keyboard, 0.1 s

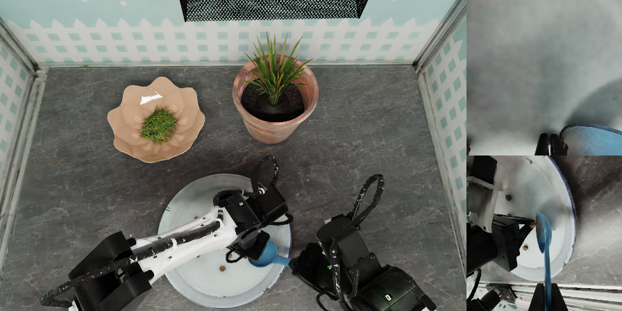R 121 779 101, -46 85 25, 74 52 -43, 4. L 22 896 159, 9 99 -6, 86 -11 -49, 0. Camera 916, -1 91 40, 100 1 0

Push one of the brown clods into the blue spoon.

R> d1 x4 L> d2 r3 s1
